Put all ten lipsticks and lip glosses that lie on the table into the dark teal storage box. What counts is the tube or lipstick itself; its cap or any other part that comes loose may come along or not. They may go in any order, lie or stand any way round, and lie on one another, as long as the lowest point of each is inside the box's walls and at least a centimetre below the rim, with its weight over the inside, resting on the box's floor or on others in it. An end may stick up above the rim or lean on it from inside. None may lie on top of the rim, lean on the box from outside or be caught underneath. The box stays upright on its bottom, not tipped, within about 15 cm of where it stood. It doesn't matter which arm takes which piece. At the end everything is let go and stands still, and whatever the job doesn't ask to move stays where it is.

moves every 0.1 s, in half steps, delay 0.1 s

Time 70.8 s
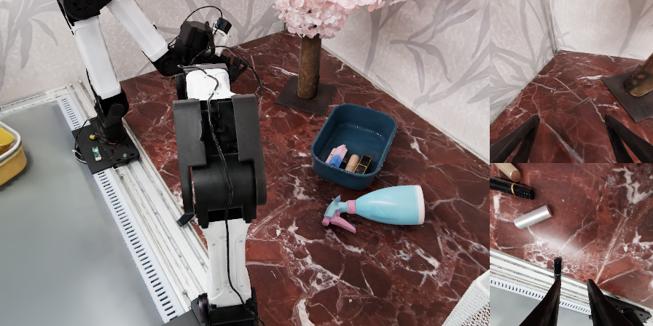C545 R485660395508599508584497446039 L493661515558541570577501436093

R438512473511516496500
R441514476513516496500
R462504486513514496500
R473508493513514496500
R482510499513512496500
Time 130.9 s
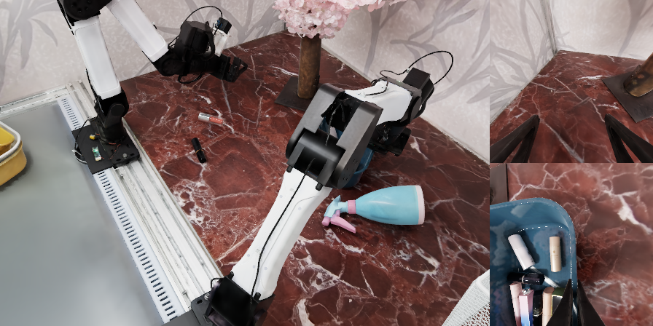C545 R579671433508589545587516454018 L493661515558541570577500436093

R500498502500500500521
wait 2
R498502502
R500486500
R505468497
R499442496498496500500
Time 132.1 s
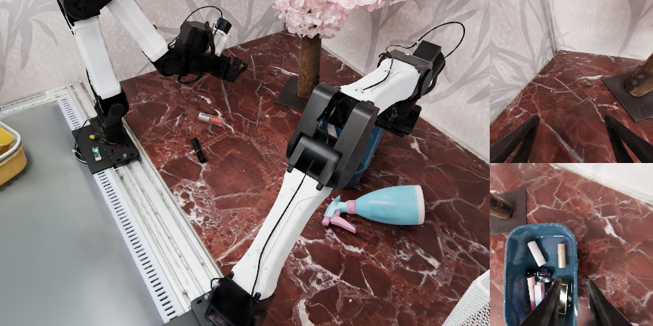C545 R577657434507590543589513457039 L493661515558541570577500436093

R396440493490476496500
R393426494495476493500
R394430491497478493500
R398442489497480493500
R398462489495480493500
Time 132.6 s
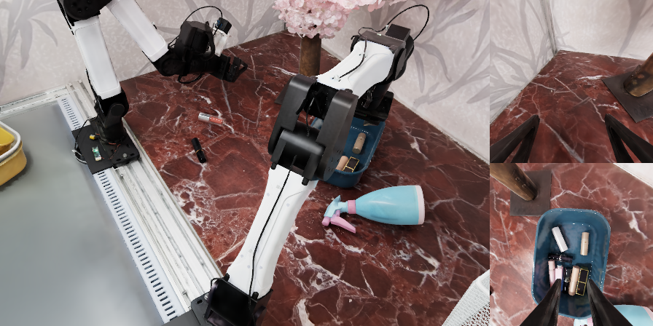C545 R559650436503591540595510469039 L493661515558541570577500436093

R396474489493478495500
R398476489495478493500
R400474490497480493500
R402474490499480492500
R406472494501480492500
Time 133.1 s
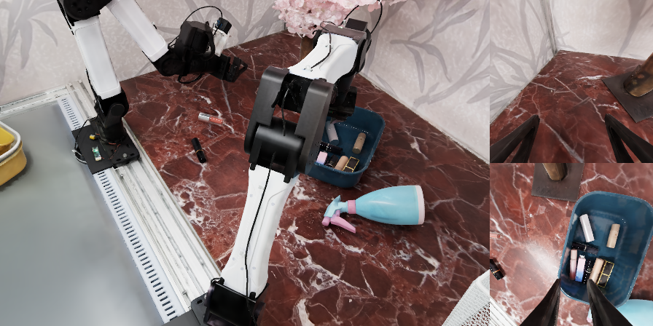C545 R540651435500594535598507482039 L493661515558541570577500436093

R407476497501480492500
R407482497501482492500
R407486497503482494500
R408488495503482494500
R409488497503484494500
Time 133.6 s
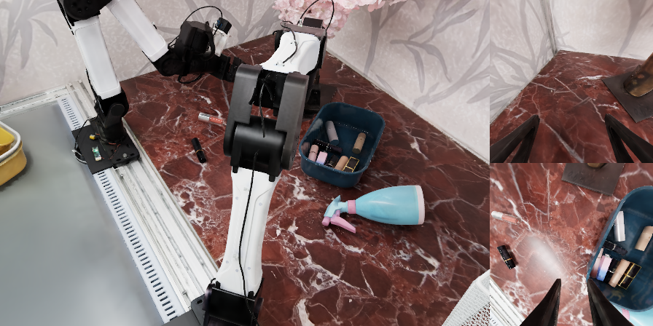C545 R523653436497595532600505495039 L493661515558541570577500436093

R411488497503484494500
R409490497505484495500
R412494495505484495500
R412496493505484497500
R413496498505484497500
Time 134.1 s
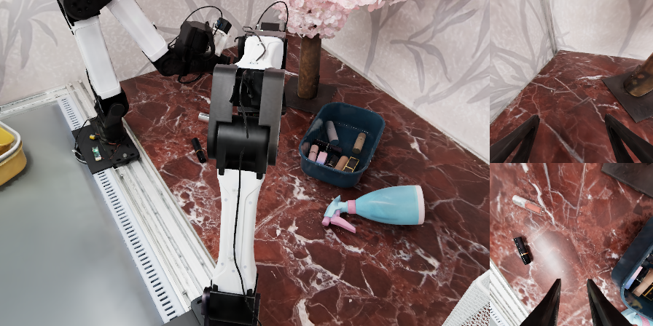C545 R504657437495596529600503509039 L493661515558541570577500436093

R415498498505484497500
R415504496503484496500
R416514494501484496500
R416524494500484498500
R420536495498484498500
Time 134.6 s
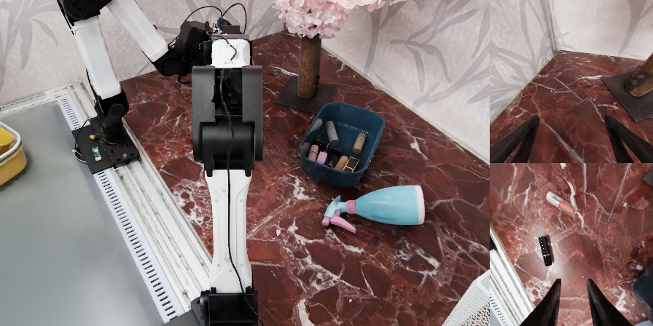C545 R488658438493595530598501520039 L493661515558541570577500436093

R424546493496484497500
R448542493496490497500
R459542493496492499500
R467540492496492499500
R466540494496492497500
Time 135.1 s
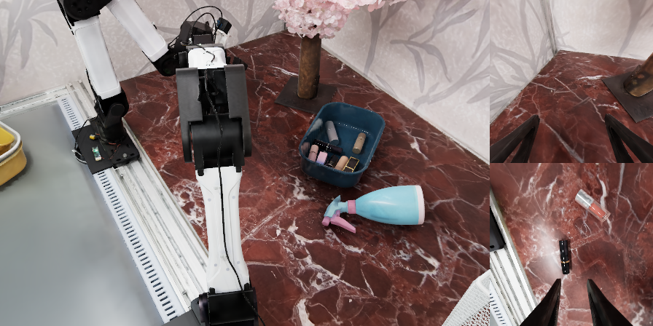C545 R478664439491596528596500528039 L493661515558541570577500436093

R467540490496492497500
R475538492496492497500
R485534493496494499500
R492530497
R493530495
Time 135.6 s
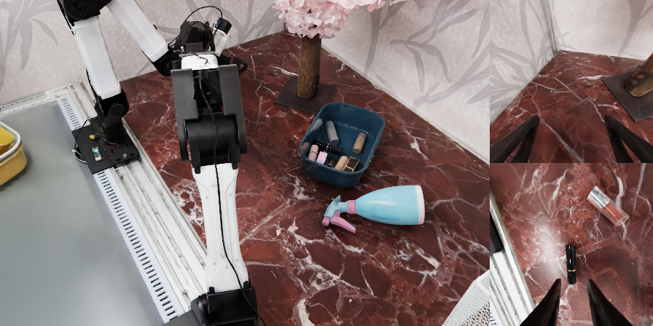C545 R474670440491596527595500531039 L493661515558541570577500436093

R493528495498494500500
R493528493498494498500
R493526491498494498500
R494522489496494497500
R494516489496494499500
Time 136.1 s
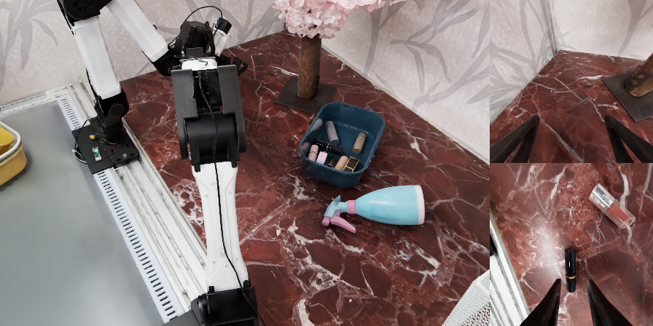C545 R474673441491596527595500532039 L493661515558541570577500436093

R494512489
R494510489
R494510489
R496510489
R496508489
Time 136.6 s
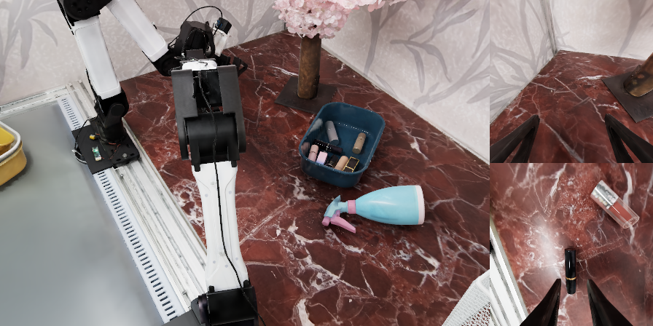C545 R474674440491596526594500533039 L493661515558541570577500436093

R495502493
R496500497
R496496499
R498496500
hold
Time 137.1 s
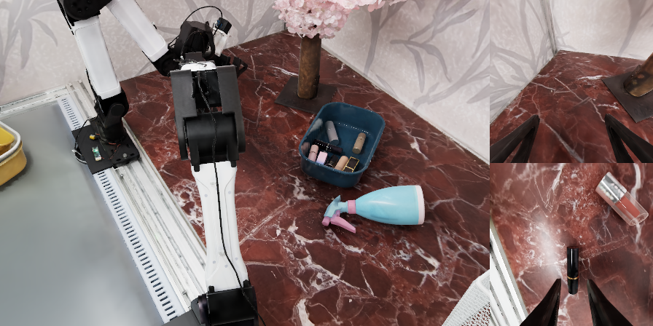C545 R473675439491596525594500534039 L493661515558541570577500436093

R495514505502504500500
R492530511502508500500
R492538513500508500500
R496544513500508500500
R500540510500508500500
R503534509500506498500
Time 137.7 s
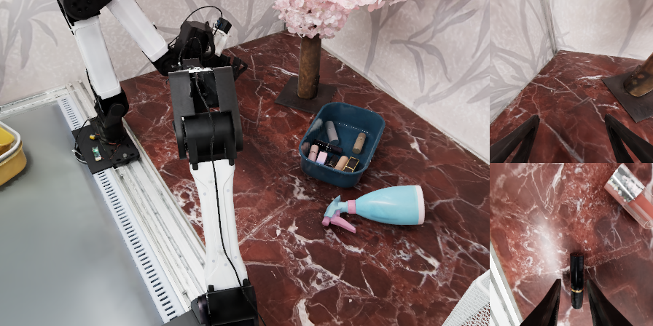C545 R472681440491596525594500533039 L493661515558541570577500436093

R505530509
R503532507
R503536505500504498490
R504544501498504500490
R507544497496504499480
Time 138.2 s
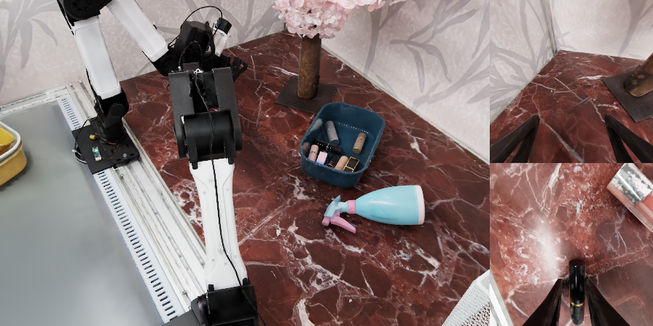C545 R471682442490595528594500533030 L493661515558541570577500436093

R507544493494504497485
R508500489492504497476
R506454487490506496481
R521430485490508496482
R535408487494510497482
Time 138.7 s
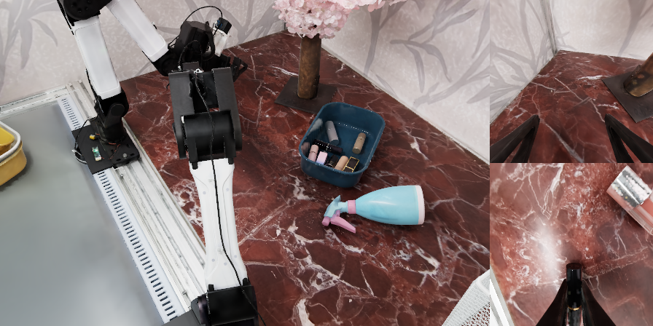C545 R471679442490596526594501533019 L493661515558541570577500436093

R555406487496516497490
R571402485498522498490
R564416494502520498490
R545434499504516499490
R521452497504510499490
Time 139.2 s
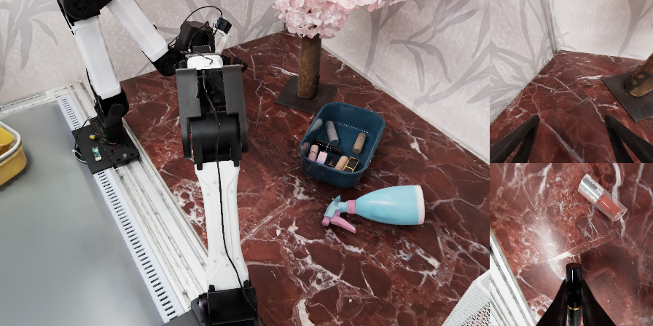C545 R479671440492597524596501526019 L493661515558541570577500436093

R512460500504506499490
R510460504506506499490
R509460506506506499490
R509462508508506499490
R507468507508504499490
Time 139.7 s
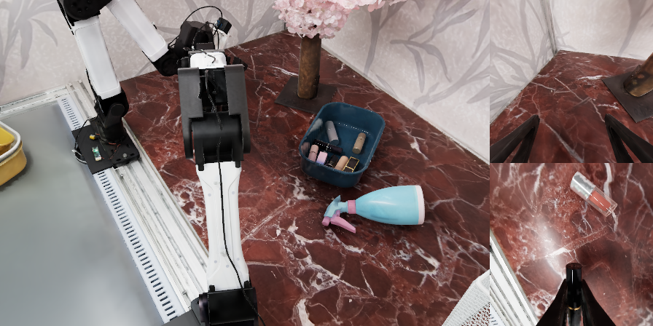C545 R480667439493597525597501524019 L493661515558541570577500436093

R504482503
hold
R502508500
R502510500
R500510500
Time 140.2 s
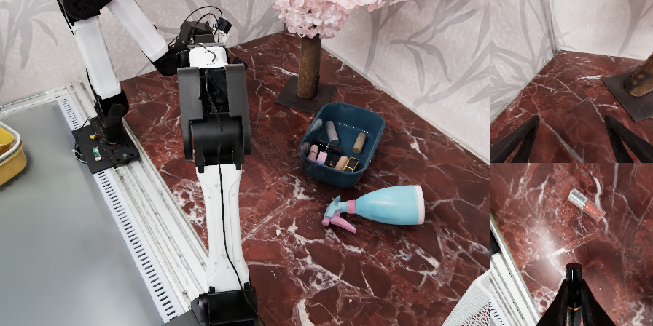C545 R480665440494596526597500524019 L493661515558541570577500436093

R500508500
R500508500
R500508500
R500508500
R498508500
R500508500
R500508500
R500508500
R498508500
R500508500
R500508500
R500506500
R498506500
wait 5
R521496495
R542490493
R565484486
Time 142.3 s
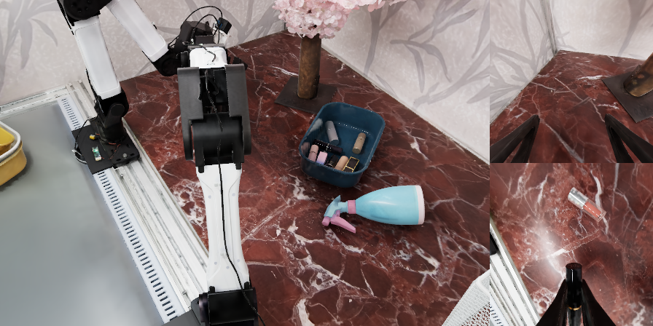C545 R481665440494596526597500524019 L493661515558541570577500436093

R584478483
R587470478500500502490
R583458477502502502490
R577448476502508502490
R575444476504514503490
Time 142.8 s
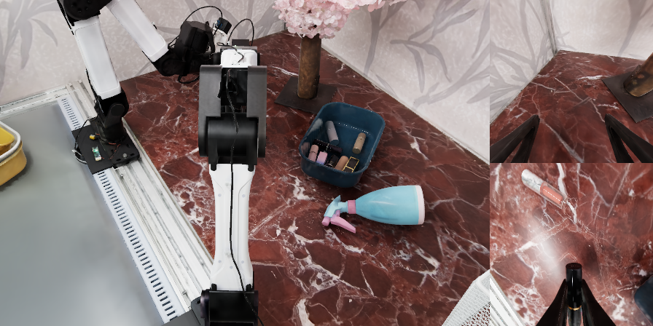C545 R502666438497597523599499516019 L493661515558541570577500436093

R575444476504518503490
R577442476504520503490
R581442479504522503490
R580440481506522501490
R582440485508524501490
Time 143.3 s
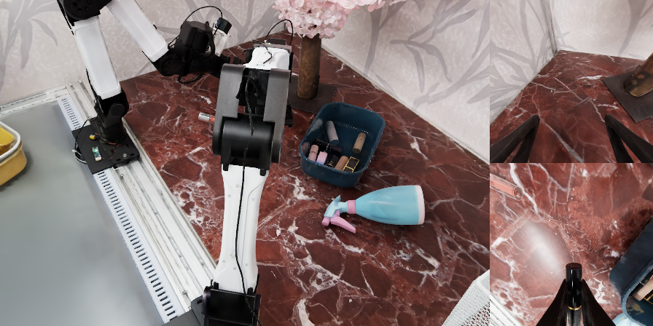C545 R519664434500598522600499501019 L493661515558541570577500436093

R582446483508524501490
R582450483506526501490
R582454483506526501490
R582464485506526501490
R582476483504526501490
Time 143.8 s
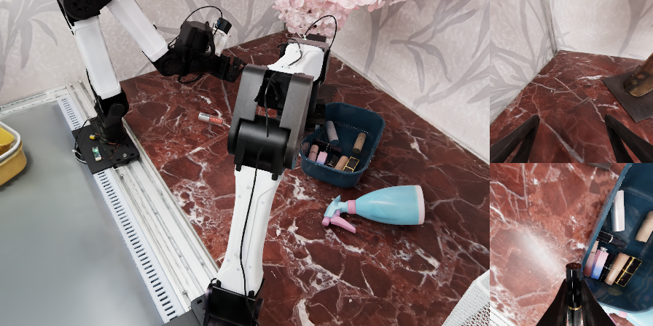C545 R535659431504597524599499486019 L493661515558541570577500436093

R582492481502528500490
R582506483500528502490
R578524484500528502490
R573530490502528500490
R549520496504520499490
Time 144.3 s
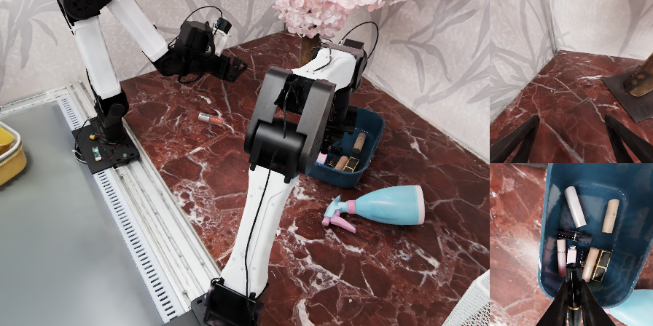C545 R552663427508597523594500467019 L493661515558541570577500436093

R536524500504518499490
R526530500504516499490
R523538498502516500490
R525540494502516500490
R521532497502514500490
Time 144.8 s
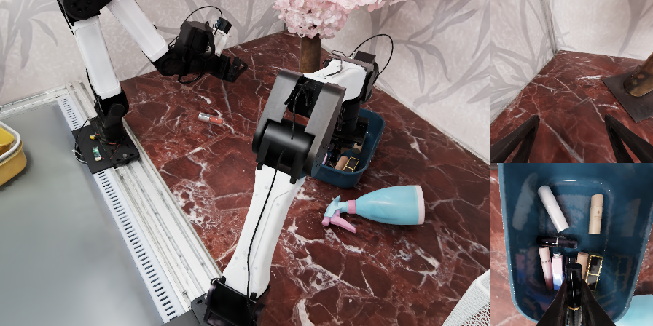C545 R556669427510597524592500460019 L493661515558541570577500436093

R516524499502512498490
R512518502502512498490
R508516499502510498490
R506518499502508500490
R507520497
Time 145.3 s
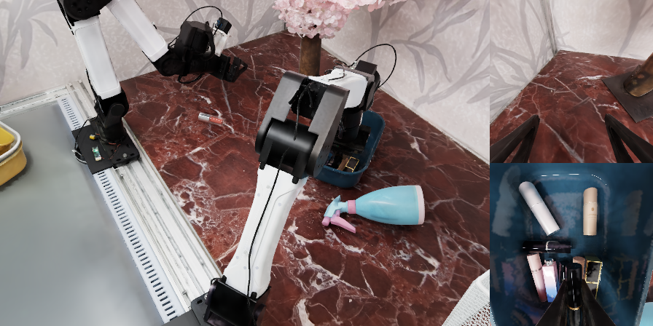C545 R558673427512596524590500455019 L493661515558541570577500436093

R506514499
R507510497500504500514
R505508497500504500512
R505506495500504500511
R505506495
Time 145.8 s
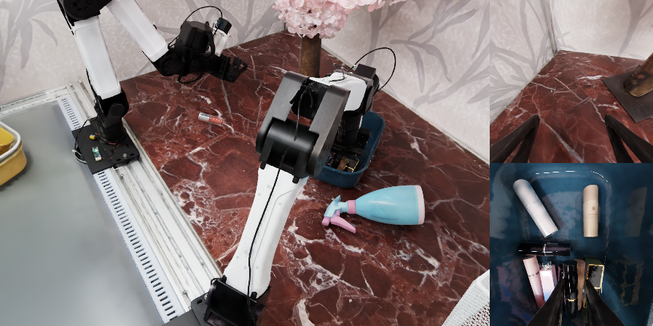C545 R558674427512596525589500455030 L493661515558541570577500436093

R503504494
R505502495
R505502495
R503504494
R503504494
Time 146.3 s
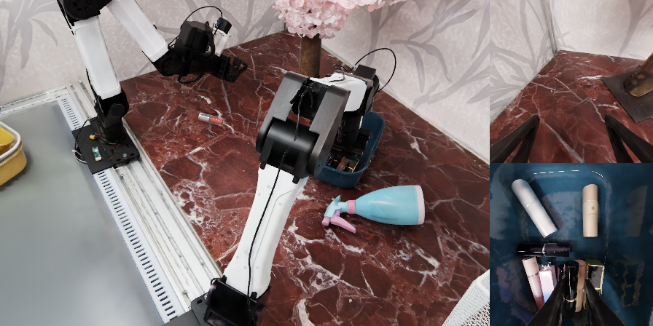C545 R558674427512596525589500454030 L493661515558541570577500436093

R501502496
R501500496
hold
hold
hold
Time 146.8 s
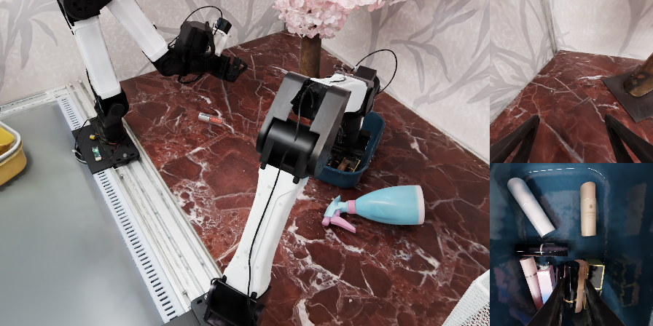C545 R558675427512596524589500454030 L493661515558541570577500436093

hold
hold
hold
R499482494 L494494485499502506460
R498466489 L491488470498506514460
R498442475 L481478454495512528468
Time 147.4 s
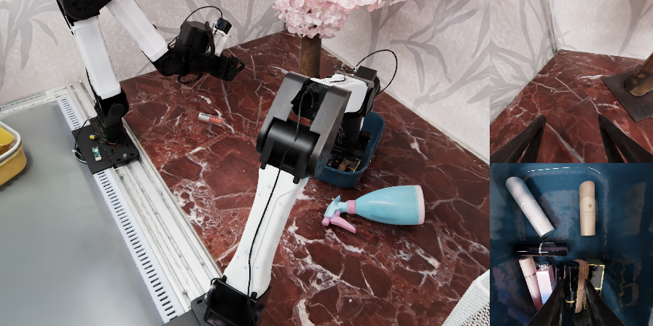C545 R558675426512597523588500453030 L493659513559542569576502435051

R500418465 L475474445493516539488
R502398454 L469478442491520551494
R501386447505496495500 L465486440490522559500
R496394439503496494500 L458498434487526565500
R491412430498494498500 L453504431487528567500
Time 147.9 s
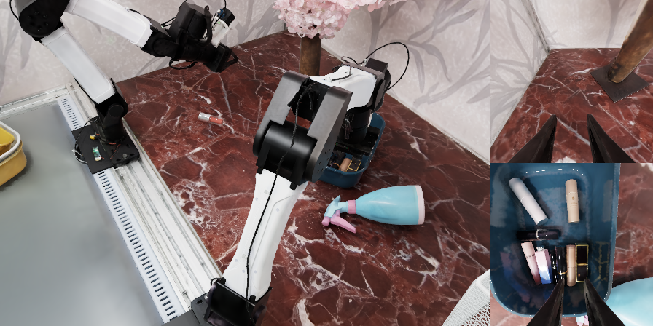C545 R560663418513596523587500451030 L492650503558555561566513426043

R489432421494494499500 L449504429485530564500
R489442417492494499500 L449500427484534562500
R490448413492494497500 L450500425484536558500
R490448413494494497500 L448498422483538556500
R492452412497494495500 L449508418481540552500
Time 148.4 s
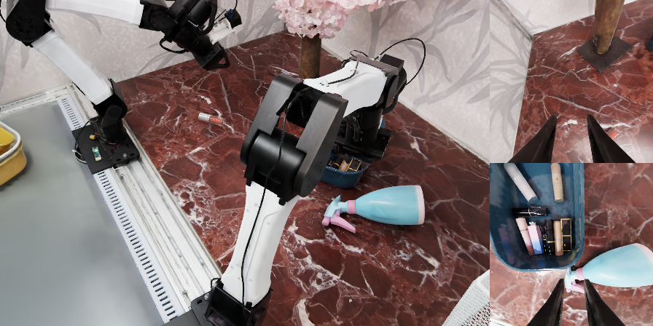C545 R560654400513598517587497451030 L486646489547577544541525412043

R494456412497494495500 L447516418482540550500
R492464412497494495500 L450536425480542547500
R492468414495492495500 L455552432480544545500
R492474416495492495500 L462564445479544543500
R494476416495492495500 L472570451477546539500
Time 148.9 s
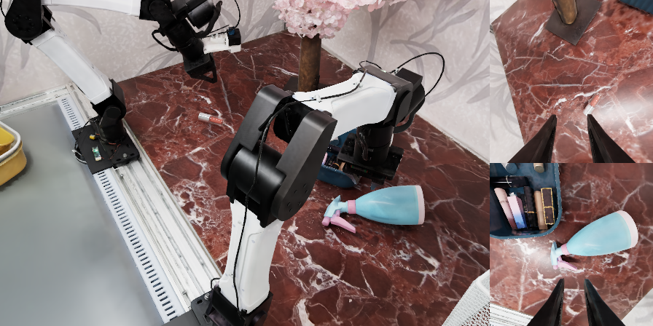C545 R560652384514598513586494450030 L481652478535589527515524404043

R494482416497492495500 L476576460476548537500
R494484414497492495500 L478582462474550534500
R494490416497490495500 L477586470472550532500
R493490422497490495500 L481580470473550528500
R492490448497490495500 L488556476479540517500
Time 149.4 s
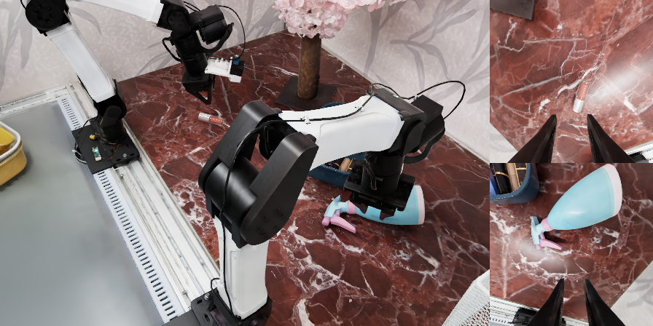C545 R560652366515599509586492449030 L478667473520598507485510402043

R495490459499490496500 L495542479482532509500
R494492463499490496500 L495532483485524506500
R494494461499492496500 L494532485487518506500
R496492465501492494500 L490532484487514508500
R498490475503492492500 L490524486488510508500
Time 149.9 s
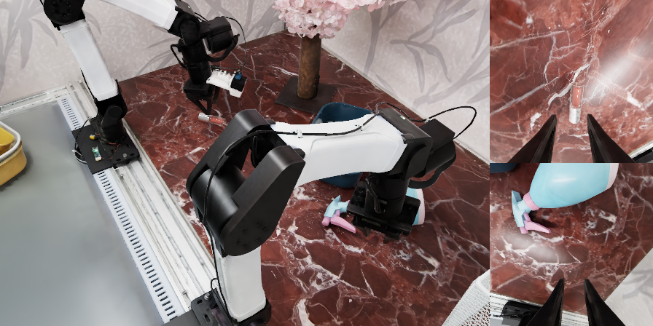C545 R560654356514599505586490450030 L479672472518598498471503404043

R499490482503492492500 L488516488491506507500
R500488488503492492500 L487510490493504505500
R502488490503492492500 L486508489493504505500
R502488490503494494500 L486508489493502505500
R502490488503494494500 L484508487493502507500
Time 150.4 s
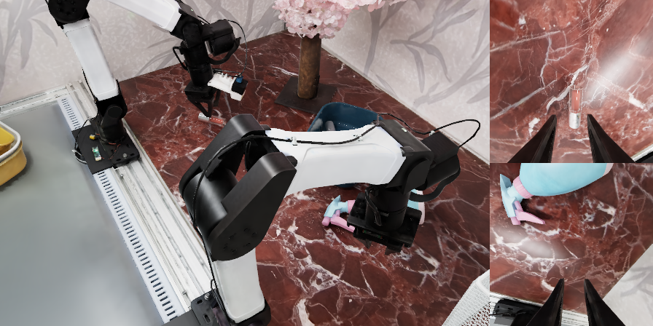C545 R560655352515599505587490451030 L480674472517598497468502405043

R501488492505494495500 L486508489493502507500
R498486498505494495500 L487506492495502505500
R499484504505494493500 L489506494495500505500
R499482508505494493500 L490504496
R499484508505494495500 L496502497
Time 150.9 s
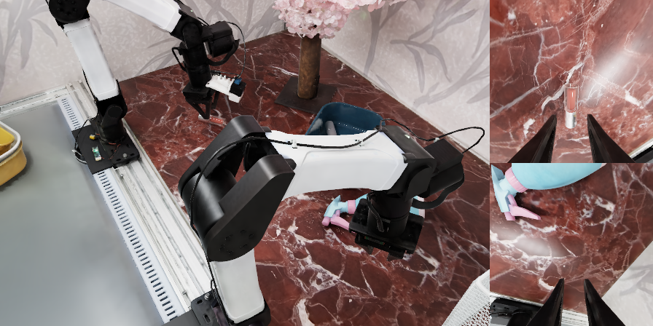C545 R560656350515599505587489452030 L478674470515599494468499405043

R497484508505494495500
R497486508505496495500
R497490506
R499498506
R499502504
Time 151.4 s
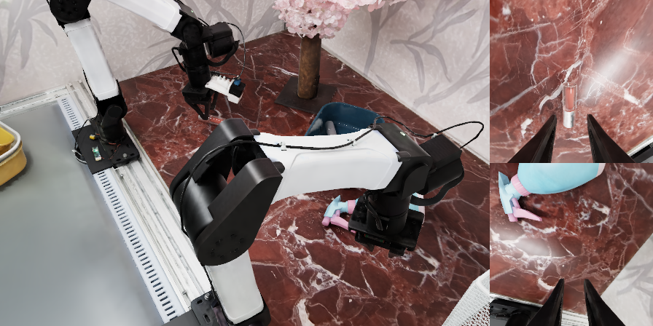C545 R560653351518598507587487453030 L478675470514599493468498405043

R500504502
hold
hold
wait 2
L505518505502490498500
L511538508502480498500
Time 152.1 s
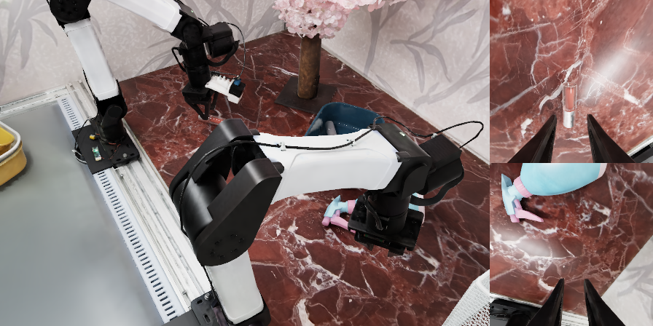C545 R560653351518598507587488453030 L478676470514599493470498405043

L511546508502482498500
L511542508502488498500
L513528508505492495500
L515520509505496495500
L509518508505498497500
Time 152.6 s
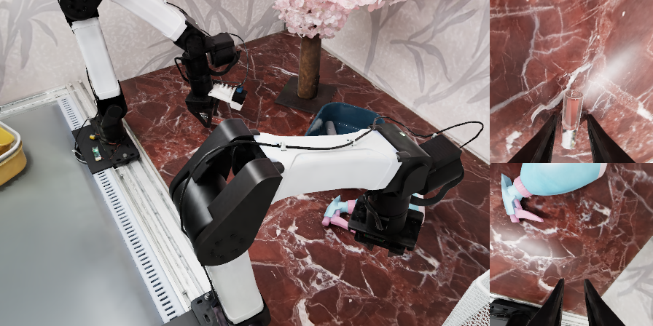C545 R560654351518598507587488453030 L479682470514599493476497403043

L507518507
L505522507504498499488
L505528507504498499488
L504526503502500498480
L501526496500500500486
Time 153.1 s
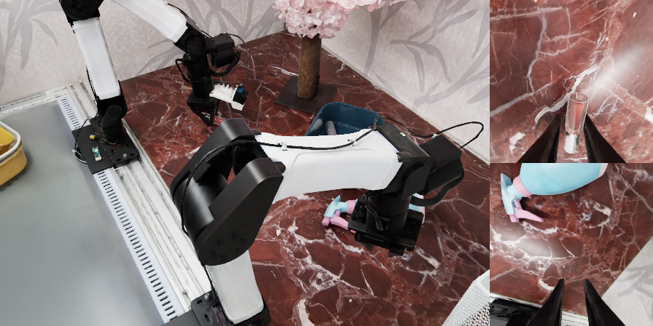C545 R560654351517598507587488453030 L480682472515599496477499403024

L505490495501500496474
L507456493501500492478
L526436488502500486479
L547418485504500478479
L572418484505498470490
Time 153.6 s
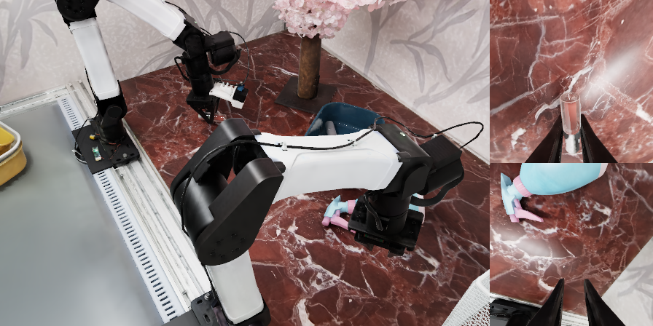C545 R560654351517598507587488453030 L482677470518598496476501403022

L578428481503496470490
L555452487502494478490
L537464496501494484490
L524474504500496488490
L519476505502496488490
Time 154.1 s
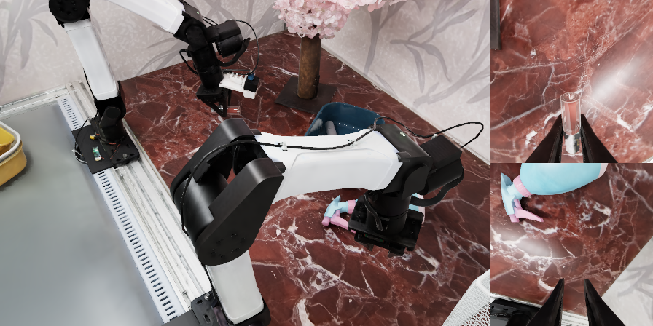C545 R560654351517598507587488453030 L489671467526596497476503403022

L519476505502498488490
L519478507502498488490
L519478507502498488490
L517480505502500490490
L512488504501500494490
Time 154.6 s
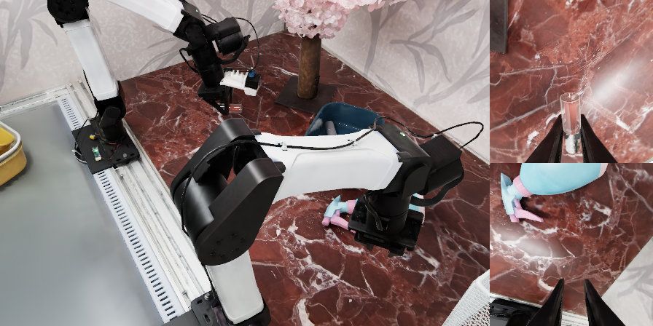C545 R560654351517598507587488453030 L491669467530595497477504403022

L504496503
hold
L498504502
hold
hold
L498504500
L498502500
L498502500
L498504500
L498502500
L498504500
L498502500
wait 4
L517500493501500494490
L539498486502498490490
L564494478501498480490
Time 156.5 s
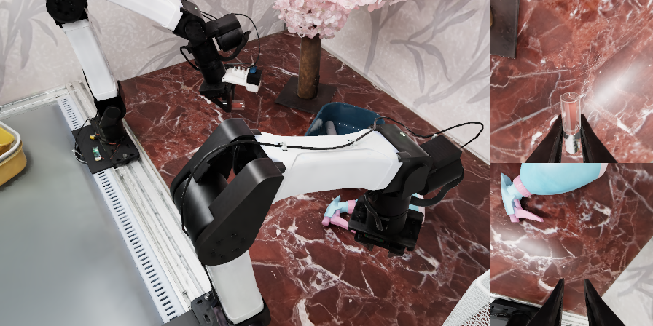C545 R560654351517598507587488453030 L493667467533594498478506403022

L583492473502498476490
L597484476501496470490
L607474479501494468490
L608466481501492468490
L609464480501492468490
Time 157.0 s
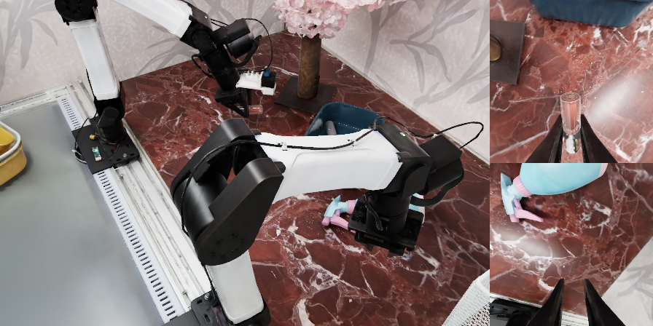C545 R560654351517598507587488453030 L509666461547588496477508403022

L607462479501492470490
L605464481498492473490
L603462481498492475490
L603462481498492477490
L599464476499492482490
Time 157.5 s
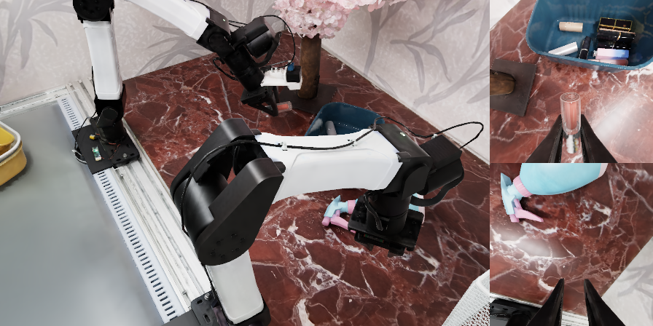C545 R560654351517598507587488453030 L525661456557582495479509403022

L599468476498492486490
L599476476498494489490
L595484475499494494490
L589500476498494500490
L583512473499494504490
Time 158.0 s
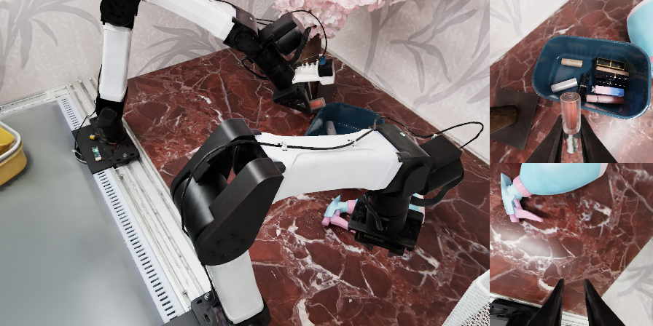C545 R560654351517598507587488453030 L545656451563578493479508402022

L577530474499494508490
L573542476500494512490
L564556478500494514490
L556564479501494516490
L533552485502494514490
